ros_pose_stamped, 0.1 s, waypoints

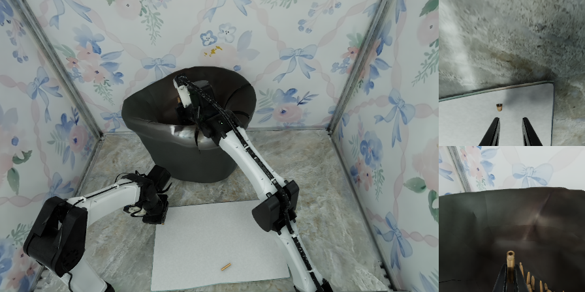R 524 77 360, 76 55 -34, 59 -81 0, 6. L 280 174 37, 7 -5 -100, 99 -11 7, 25. Camera -115 -73 876, 66 3 -75, 0 -100 -4
right_pose: {position: {x: 0.5237, y: 0.0770, z: 0.3598}, orientation: {x: -0.777, y: -0.255, z: -0.548, w: 0.177}}
right_gripper: {position: 0.0064}
left_pose: {position: {x: 0.2800, y: 0.1742, z: 0.0374}, orientation: {x: 0.744, y: 0.667, z: 0.007, w: 0.042}}
left_gripper: {position: 0.0245}

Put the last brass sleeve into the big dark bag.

right_pose: {position: {x: 0.5237, y: 0.0770, z: 0.3598}, orientation: {x: -0.778, y: -0.254, z: -0.547, w: 0.177}}
right_gripper: {position: 0.0000}
left_pose: {position: {x: 0.2690, y: 0.1840, z: 0.0347}, orientation: {x: 0.741, y: 0.671, z: -0.001, w: 0.004}}
left_gripper: {position: 0.0247}
